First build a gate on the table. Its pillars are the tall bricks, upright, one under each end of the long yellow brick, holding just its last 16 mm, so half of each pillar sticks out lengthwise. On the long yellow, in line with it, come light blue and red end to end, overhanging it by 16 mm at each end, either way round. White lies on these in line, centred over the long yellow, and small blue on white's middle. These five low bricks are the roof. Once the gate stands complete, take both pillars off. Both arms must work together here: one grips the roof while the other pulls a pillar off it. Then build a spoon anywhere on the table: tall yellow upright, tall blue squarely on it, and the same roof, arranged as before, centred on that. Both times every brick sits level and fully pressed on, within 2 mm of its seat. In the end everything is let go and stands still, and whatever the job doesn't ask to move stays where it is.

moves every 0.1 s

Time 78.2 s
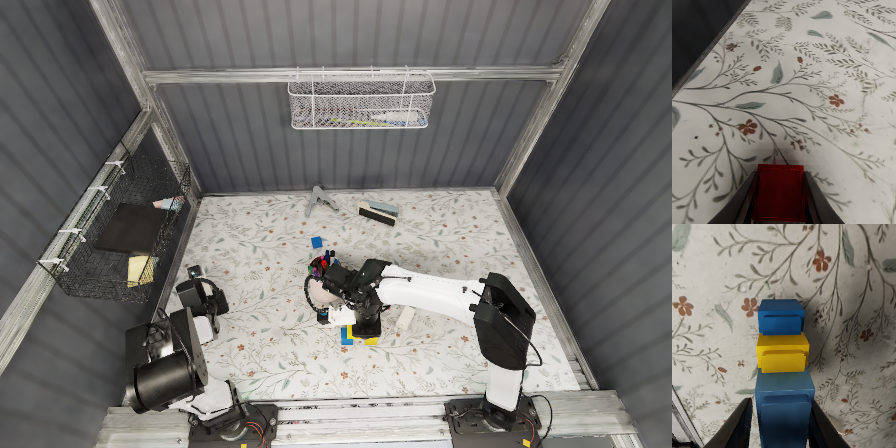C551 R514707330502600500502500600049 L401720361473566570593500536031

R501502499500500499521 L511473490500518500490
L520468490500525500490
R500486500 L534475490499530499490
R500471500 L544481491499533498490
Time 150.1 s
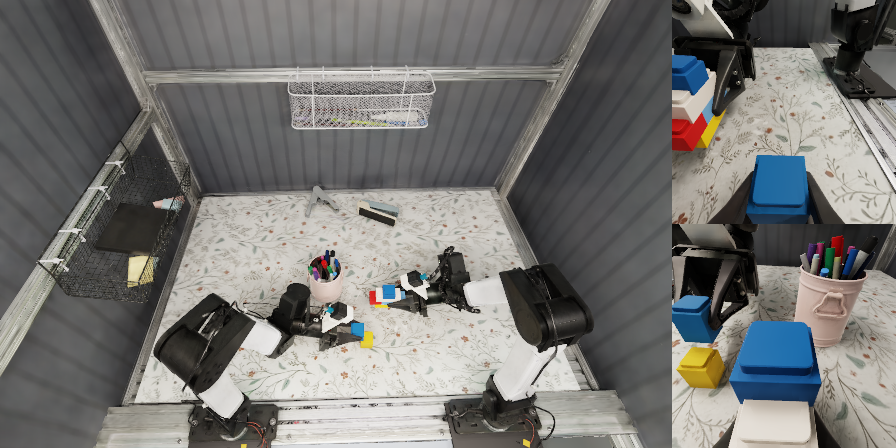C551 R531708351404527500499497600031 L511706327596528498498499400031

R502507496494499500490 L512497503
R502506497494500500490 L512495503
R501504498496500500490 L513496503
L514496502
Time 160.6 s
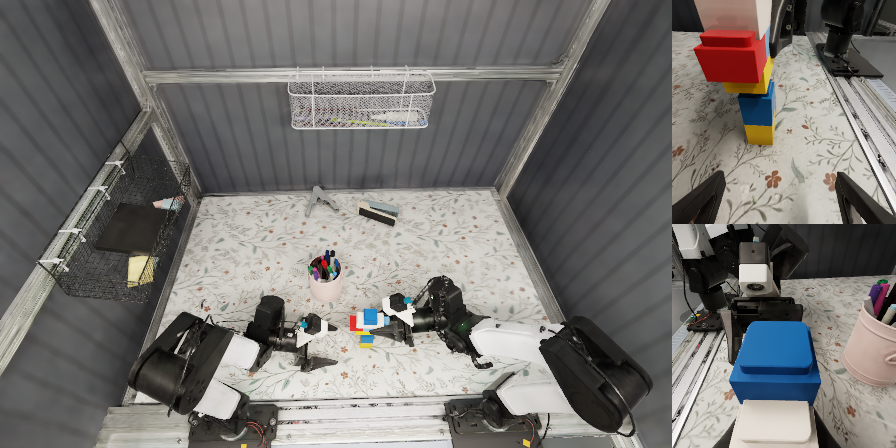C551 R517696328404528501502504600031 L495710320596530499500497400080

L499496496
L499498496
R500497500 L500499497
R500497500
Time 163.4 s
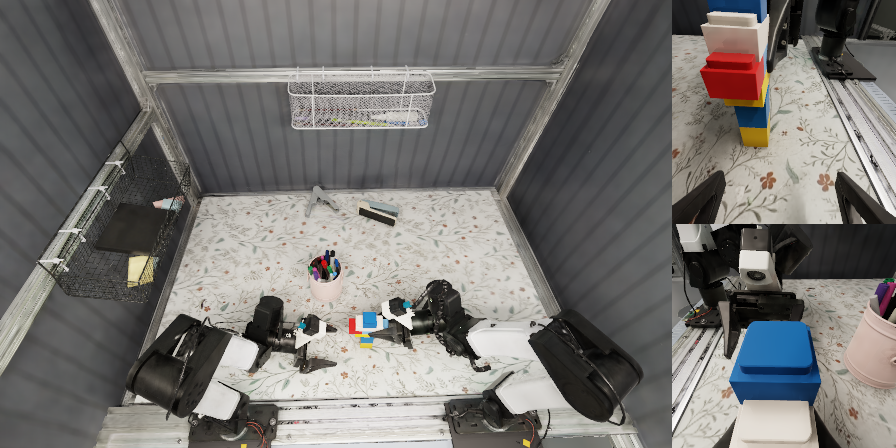C551 R517699327404527500501501600031 L495710319596528498499496400080

R500508500497500498490
R500507500497500498490
R501509500496501497490
R502512499496501496490
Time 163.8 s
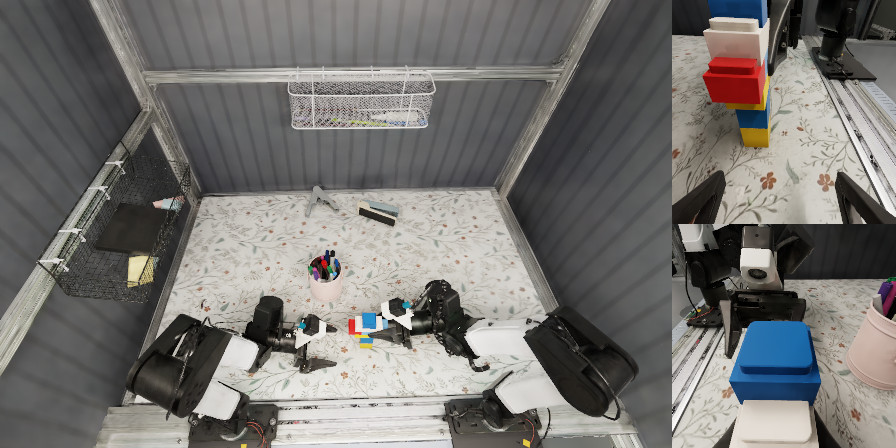C551 R516699327404526499500501600031 L495710319596528498499496400080

R503514499495501495490
R504517498493502494490
R505520498492502493490
R506522497491503492490
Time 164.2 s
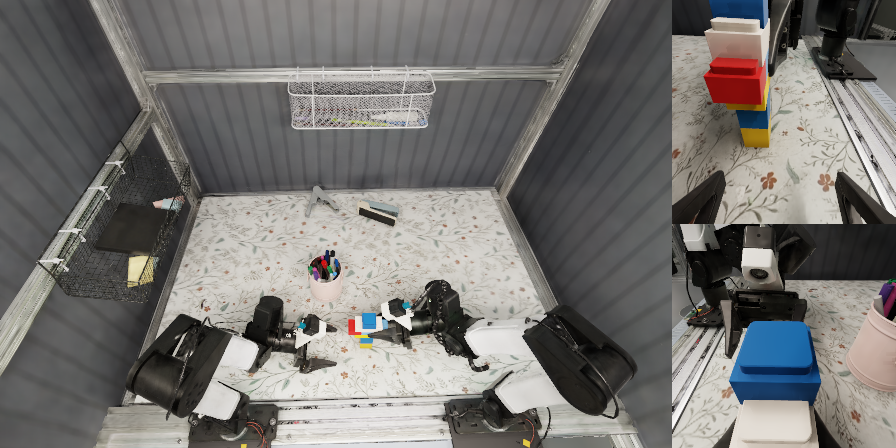C551 R516699327403526499499500600031 L495710319596528498499497400080

R507525496489503491490
R509527495488504490490
R509527495488504490490
R510529494488505489490
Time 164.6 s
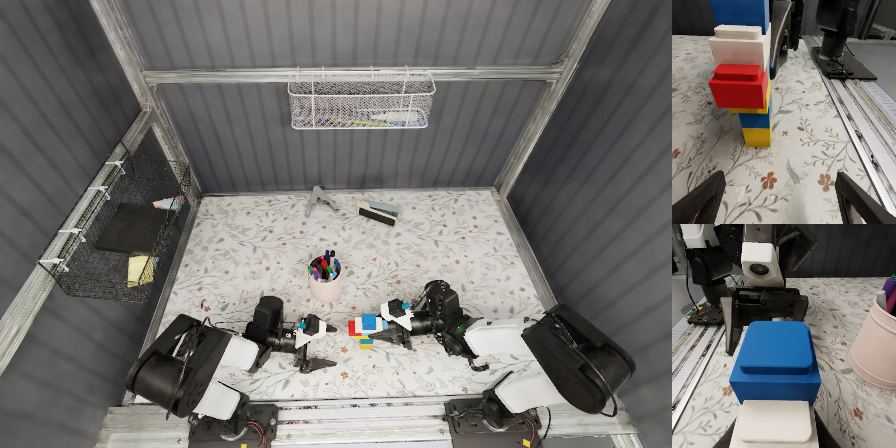C551 R516700327404527499499501600031 L495710319596528498499497400080

R511530493487505488490
R512533492486505487490
R513535491485505487490
R515537490484505486490
R516540488483506485490
R517542487482506484490
R518545486481506483490
R500500500500500500490
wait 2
R501503500
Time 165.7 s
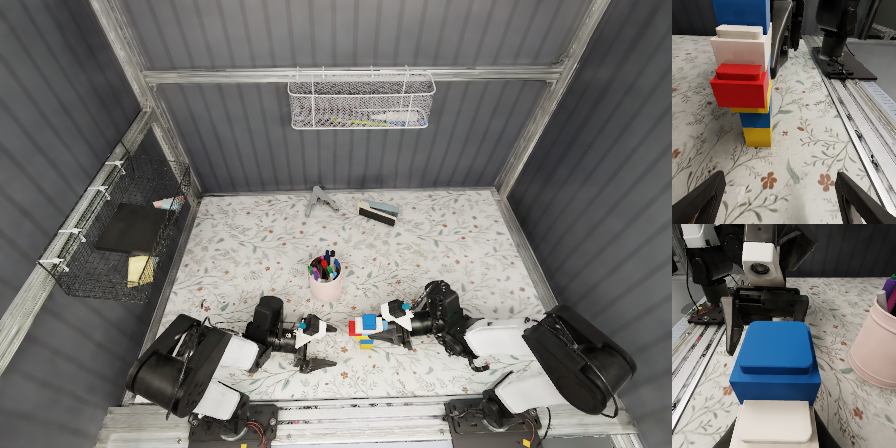C551 R516700327404527499499501600031 L495710319596528498499497400080

R501503500499501499540
R501503500499501499540
R501503500499501499540
R500502501499501499521
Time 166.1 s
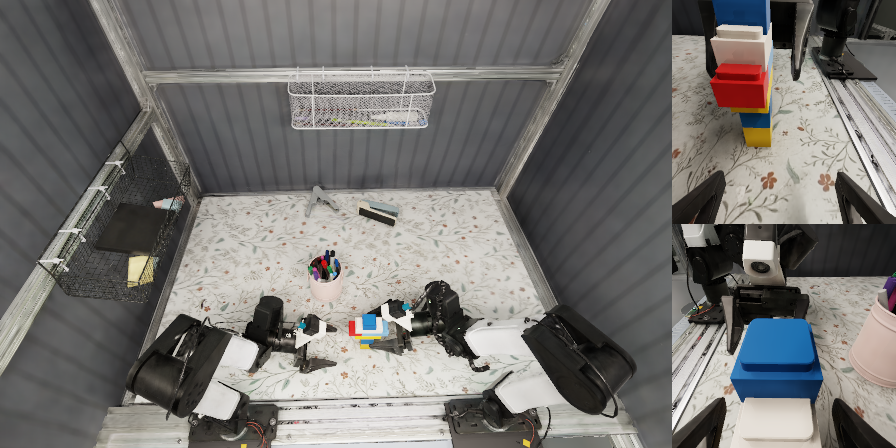C551 R517700326404527499499501600082 L495710319596528498499497400080

R500501501499501499513
hold
hold
hold
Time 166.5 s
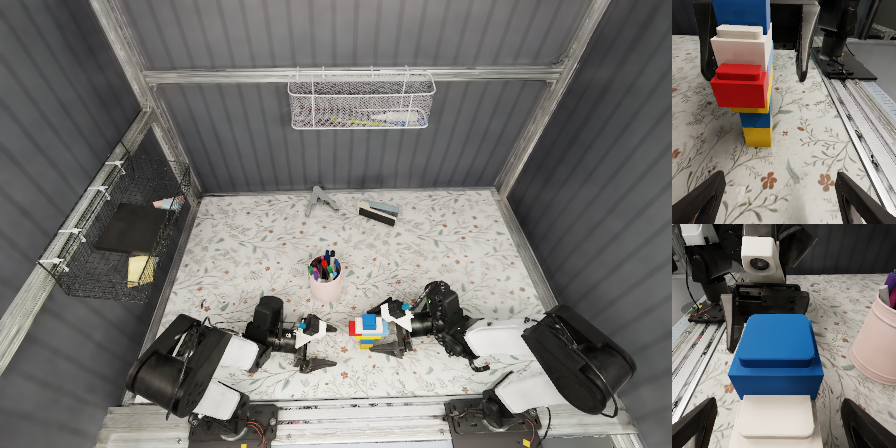C551 R517701326404528499499502600089 L495710319596528498499497400080

hold
R510497501
R521494501
R531491500
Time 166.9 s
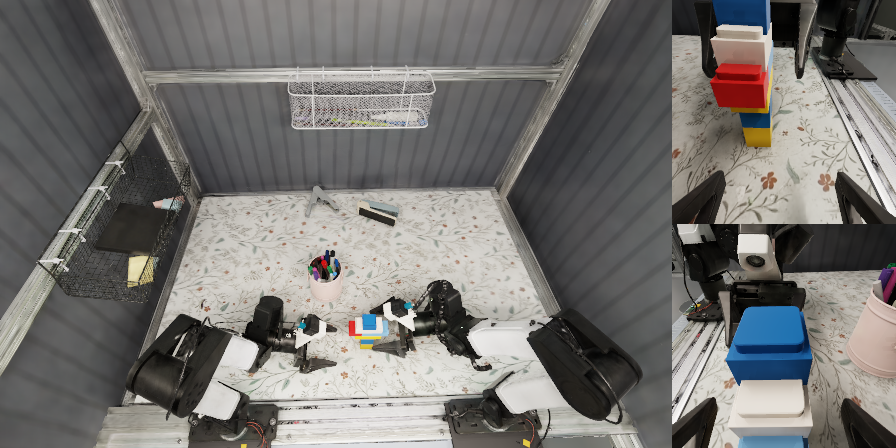C551 R520700328404529501502502600089 L495710319596528498499497400080

R534491497
R528496492499495501500
R523499489498494500500
R519498489498494501500
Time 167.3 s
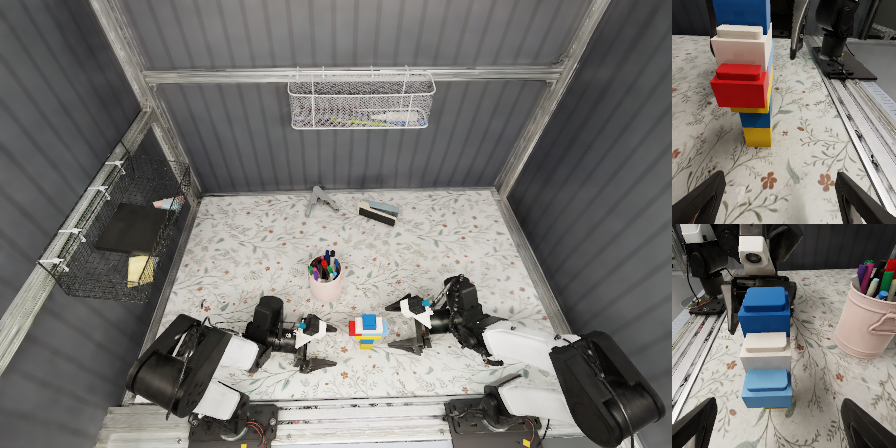C551 R529700328405530502503503600089 L495710319596528498499497400080

R516493492500495502500
R513490494501496503500
R511490495501496503500
R508490496502496503500
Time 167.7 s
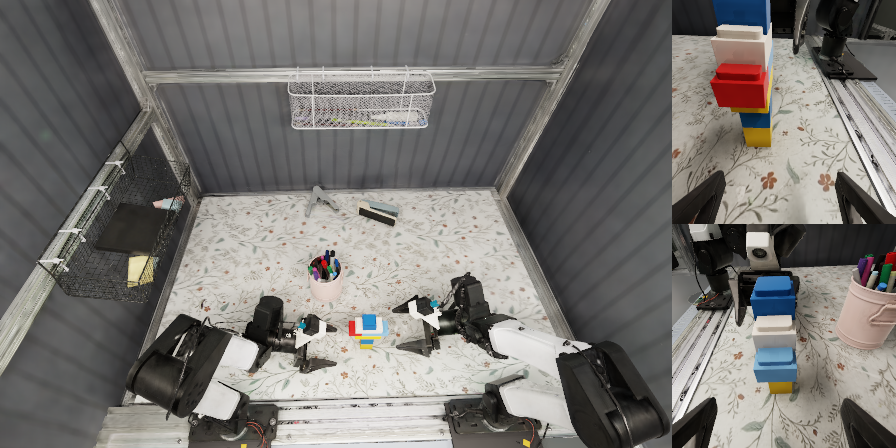C551 R533699327405531501502504600089 L495710319596528498499497400080

R508490497502496503500
R508489497502497503500
R509489498502497504500
R507489498502497504500
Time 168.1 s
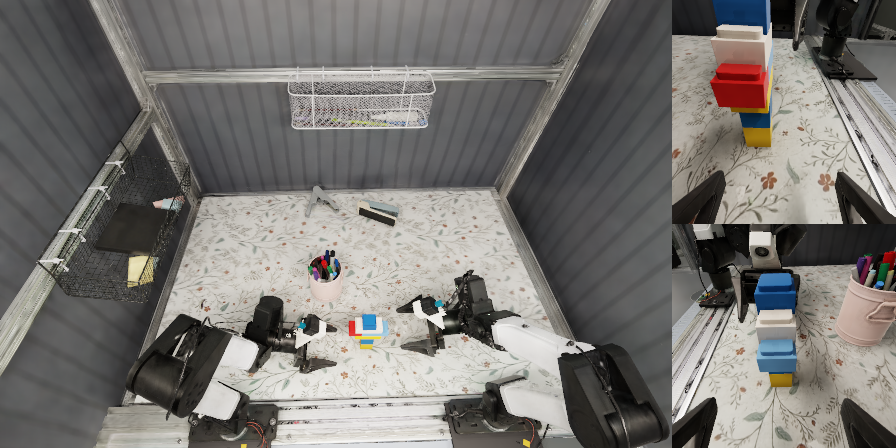C551 R536699327405531500501503600089 L495710319596528498499497400080

R504490498501497504500
R501491497501497504500
R501491498500498504500
R501491499501498504500
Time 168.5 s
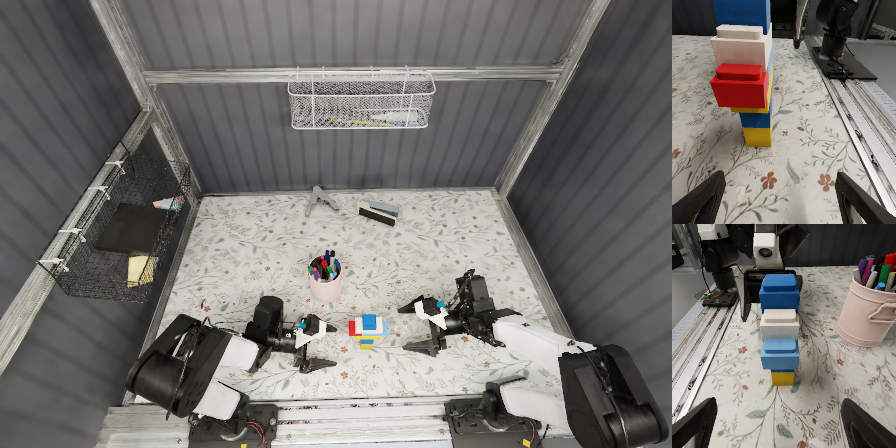C551 R536699326405531499500503600089 L495710319596528498499497400080

R500491500501499504500
R500492500501499503500
R500494500
R500495501
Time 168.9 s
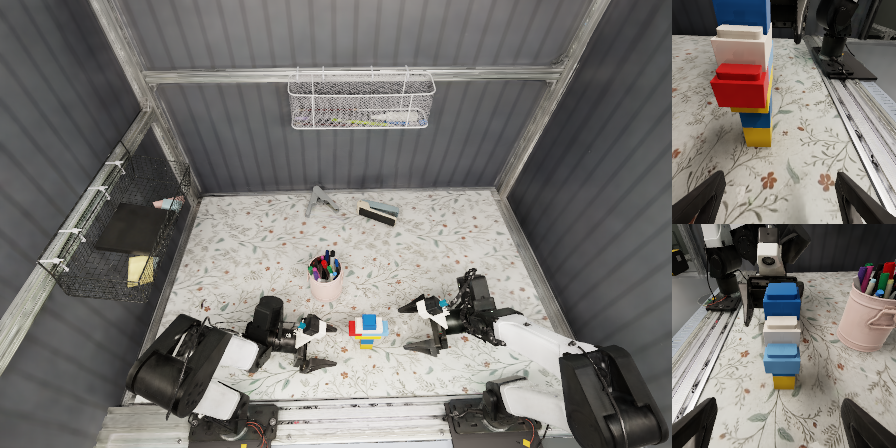C551 R536697326404528498499503600089 L495710319596528498499497400080

R500498501
hold
hold
hold
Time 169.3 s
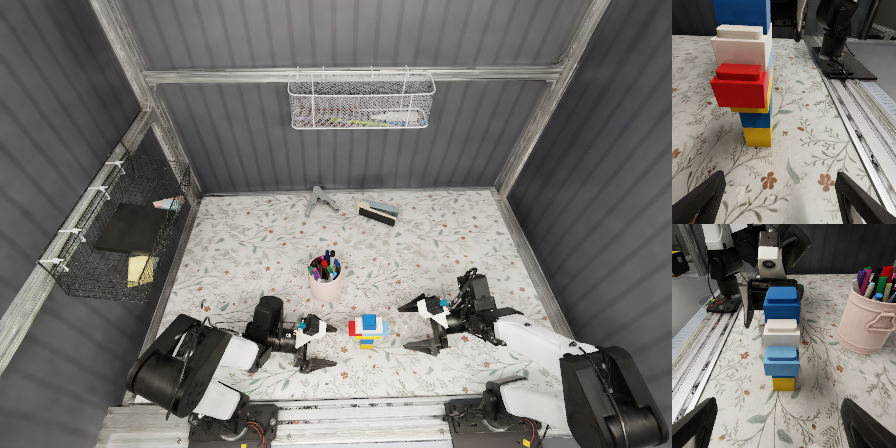C551 R536696326404527498499502600089 L495710319596528498499497400080

hold
hold
hold
hold
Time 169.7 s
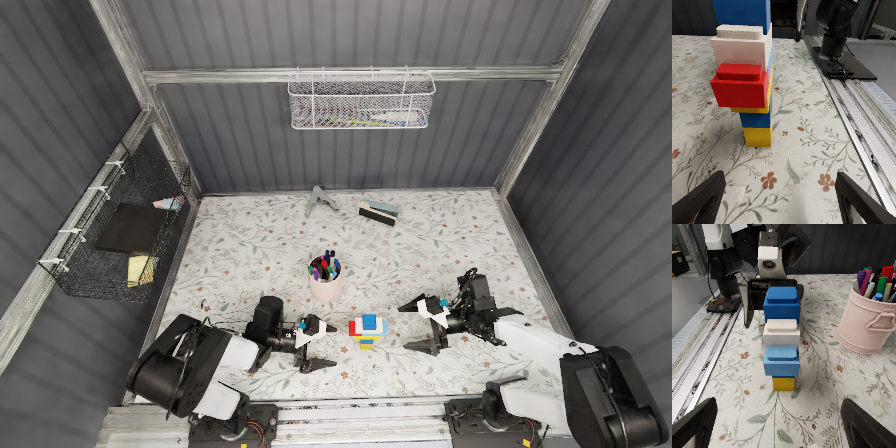C551 R536696326404527498499502600089 L495710319596528498499497400080

hold
hold
hold
hold
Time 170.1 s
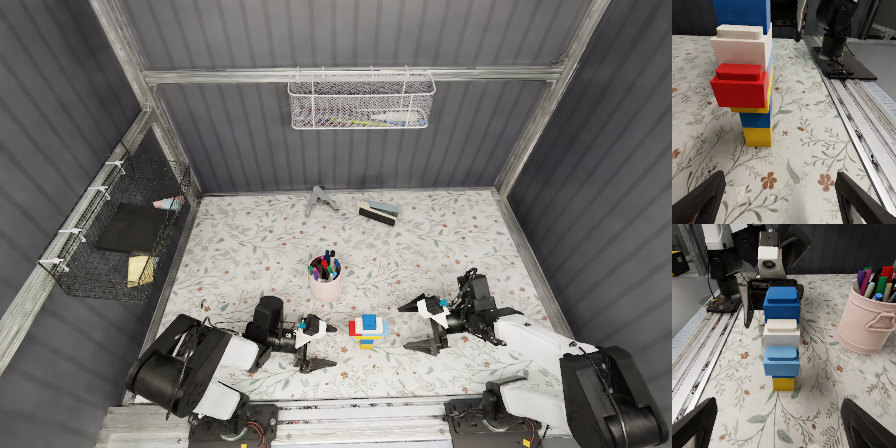C551 R536696326404527498499502600089 L495710319596528498499497400080

hold
hold
hold
hold
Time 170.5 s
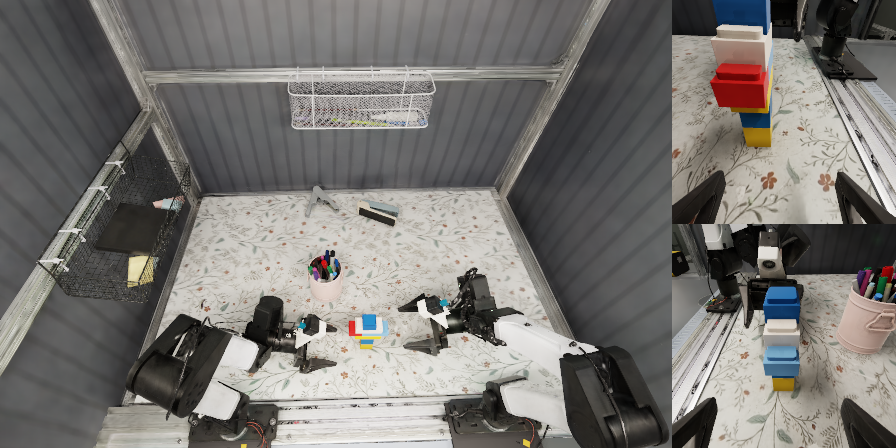C551 R536696326404527498499502600089 L495710319596528498499497400080

done
